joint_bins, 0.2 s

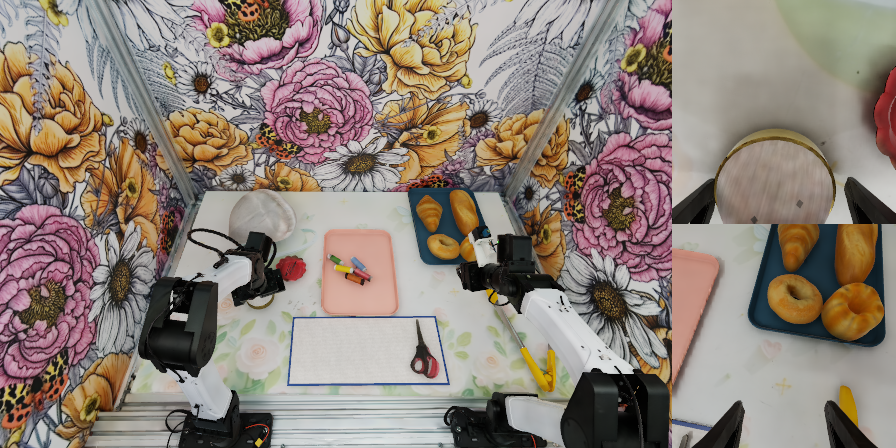R joints -2 72 47 -25 -8 -9, 339 -295 140, 66 11 -75, 17 -99 0, 59. L joints -8 100 58 -35 -7 -28, 340 275 23, 23 8 -97, 35 -94 0, 92. Camera -131 53 886, 65 0 -76, 0 -100 -1

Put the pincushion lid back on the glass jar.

128 128 128 128 128 128 163 128 128 128 128 128 128 254
